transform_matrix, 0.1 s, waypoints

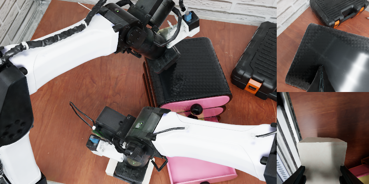R 115 76 62, 1 14 -99, 99 -13 -1, 58. L 368 16 201, 37 -50 -79, -80 -60 0, 0. Camera -101 24 766, 53 9 -84, 18 -98 1
right matrix: 0.127 0.992 0.010 0.115 0.982 -0.127 0.142 0.076 0.142 -0.008 -0.990 0.062; gripper: 0.058
left matrix: 0.469 -0.803 0.369 0.368 -0.630 -0.597 -0.497 0.016 0.619 0.001 -0.786 0.201; gripper: 0.000

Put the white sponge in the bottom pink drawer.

right matrix: 0.128 0.992 0.015 0.115 0.980 -0.128 0.152 0.078 0.152 -0.005 -0.988 0.069; gripper: 0.018
left matrix: 0.491 -0.801 0.342 0.365 -0.647 -0.598 -0.473 0.018 0.583 0.010 -0.812 0.190
